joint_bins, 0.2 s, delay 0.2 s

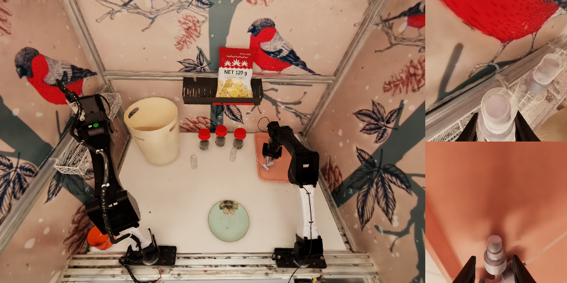R joints 5 144 127 -66 2 20, 507 -267 32, 10 -2 -99, -27 -96 -1, 39. L joints 26 91 104 -41 -25 -13, 376 560 404, 52 74 -43, 81 -59 -3, 36. Camera -153 78 916, 66 -1 -75, 1 -100 3

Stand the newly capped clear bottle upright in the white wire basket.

128 128 126 130 128 128 108 128 126 121 134 129 128 37
